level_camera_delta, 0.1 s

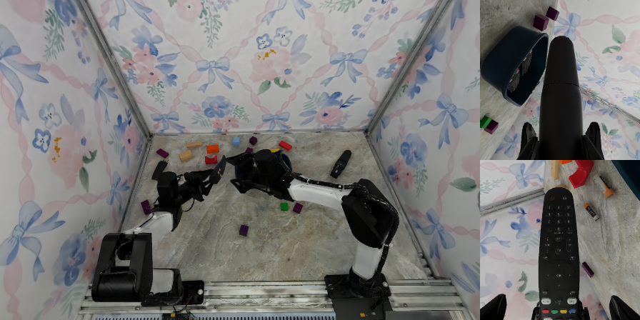R -49 707 489, -79 40 47, 17 88 -45, 83. L -125 713 471, 67 22 70, -17 -88 44, 37. Camera 882, -2 80 61, 100 2 0

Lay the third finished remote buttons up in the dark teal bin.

R500500500500500500501 L498503501499499501463
